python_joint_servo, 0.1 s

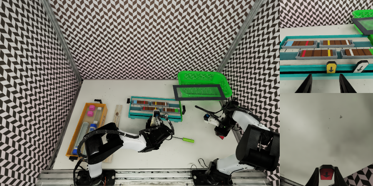R joints -23 85 53 -55 2 -69, 227 -404 69, 1 -6 -100, 73 -68 5, 21. L joints -66 103 49 21 -57 -28, 294 -15 130, 95 -8 -31, -9 -100 -2, 41. Camera -129 80 883, 63 -1 -77, -1 -100 1
right.servo_j([-0.393, 1.489, 0.924, -0.959, 0.042, -1.205])
right.gripper.move(0.021)
left.servo_j([-1.154, 1.803, 0.853, 0.362, -0.990, -0.491])
left.gripper.move(0.041)

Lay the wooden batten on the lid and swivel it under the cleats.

right.servo_j([-0.298, 1.341, 0.880, -1.031, -0.080, -0.993])
right.gripper.move(0.008)
left.servo_j([-1.100, 1.629, 0.796, 0.154, -0.884, -0.555])
left.gripper.move(0.049)
